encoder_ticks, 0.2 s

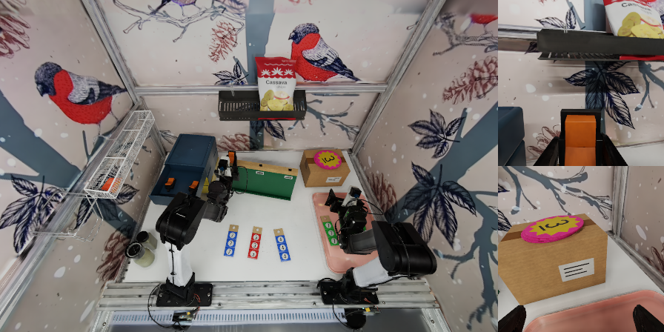R joints -4 89 11 70 8 6, 362 -352 127, 97 -20 -15, -22 -97 -9, 96. L joints -22 111 47 82 -10 3, 478 138 244, 94 -19 28, -20 -98 0, 34. Camera -116 61 899, 64 0 -77, -1 -100 -1
2006,3057,2171,2846,2141,2119,96,1796,3314,2579,2985,1929,2081,34

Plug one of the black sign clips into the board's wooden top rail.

2006,3057,2171,2846,2141,2119,96,1794,3332,2572,3000,1927,2079,23
